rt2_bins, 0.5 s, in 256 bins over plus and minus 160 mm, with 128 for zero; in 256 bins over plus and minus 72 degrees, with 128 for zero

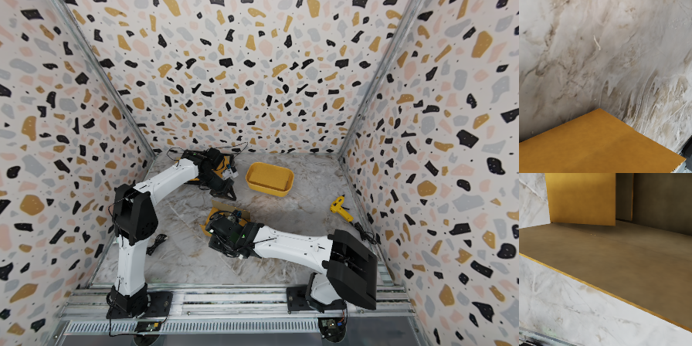R 169 45 117, 24 52 -82, -23 -79 -57, 0. L 354 -6 127, -18 -60 -77, -30 -71 63, 0. Camera -62 -91 791, 64 -3 -77, -3 -100 2

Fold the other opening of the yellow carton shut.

0 129 129 128 128 128 128 255 128 128 128 128 128 128 255
